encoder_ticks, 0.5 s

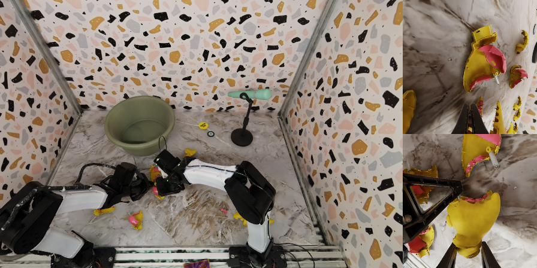R joints 52 107 72 -33 -13 34, 228 49 57, 5 42 -90, 37 -85 -38, 29. L joints -30 84 26 11 11 -68, 274 109 27, 49 -50 -72, 36 -63 69, 3. Camera -161 -72 876, 65 -4 -76, -2 -100 3
2643,3263,2867,1671,1899,2436,29,1710,3007,2345,2172,2171,1271,3

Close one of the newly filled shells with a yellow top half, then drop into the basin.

2645,3276,2867,1685,1893,2433,0,1710,3007,2345,2172,2171,1271,0
